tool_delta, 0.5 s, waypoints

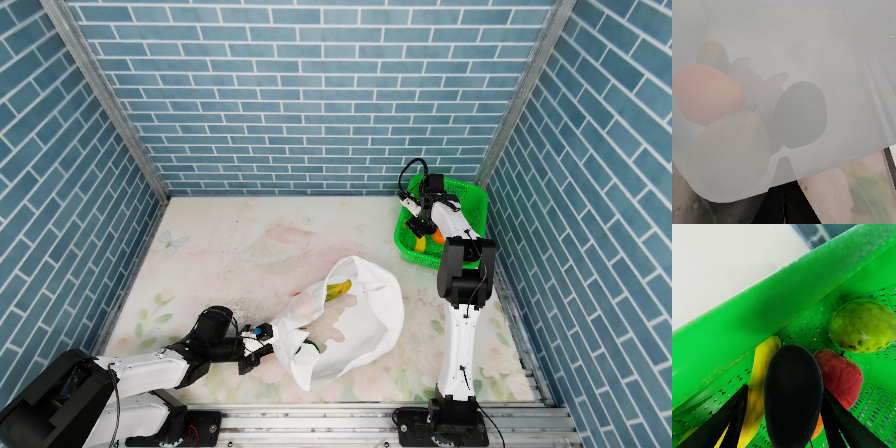R 294 825 692, 9 88 46, 76 -36 55, 68. L -148 845 288, 81 55 21, 23 2 -97, 0. Camera 880, 1 77 64, 100 -1 0

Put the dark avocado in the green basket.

R539488359509500517505 L490504501500495496500
